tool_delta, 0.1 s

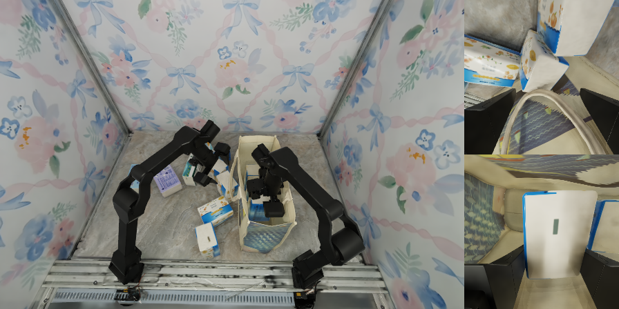R 139 690 345, -2 100 -4, -4 4 100, 52. L -36 684 464, 47 89 -2, 51 -25 83, 86. Camera 867, 1 77 63, 100 -1 0

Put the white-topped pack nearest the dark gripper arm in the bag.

R500498510503501500460 L501501504504500500500
